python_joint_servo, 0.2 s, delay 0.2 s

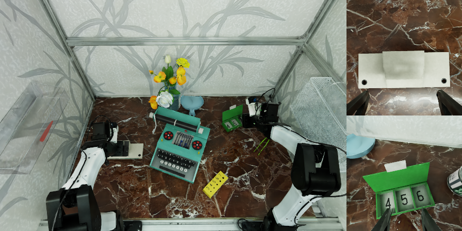R joints -3 106 68 -3 -14 -8, 500 -292 112, 75 20 -64, 22 -98 -5, 44. L joints 10 80 51 -33 3 8, 325 345 94, 47 0 -88, 1 -100 0, 95. Camera -79 74 873, 61 0 -79, 0 -100 0
right.servo_j([-0.056, 1.844, 1.188, -0.052, -0.245, -0.135])
right.gripper.move(0.044)
left.servo_j([0.180, 1.389, 0.884, -0.573, 0.054, 0.134])
left.gripper.move(0.095)

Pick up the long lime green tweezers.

right.servo_j([-0.044, 1.703, 1.091, -0.366, 0.148, 0.342])
right.gripper.move(0.045)
left.gripper.move(0.097)
